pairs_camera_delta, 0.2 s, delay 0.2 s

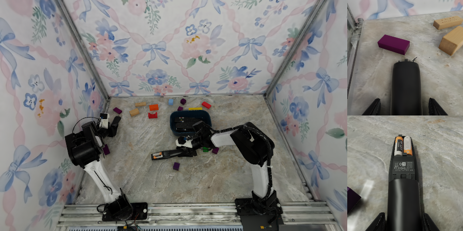R 31 202 930, -84 44 33, -18 -78 60, 39. L -386 56 1050, 21 -46 87, 97 17 -15, 57. Camera 882, -2 -61 -80

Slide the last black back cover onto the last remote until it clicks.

R: rotation rx=+0.1 ry=+0.0 rz=+0.0 grip=-39 | L: position x=+0 y=+2 z=+5 rotation rx=-0.5 ry=-0.2 rz=-0.6 grip=+1
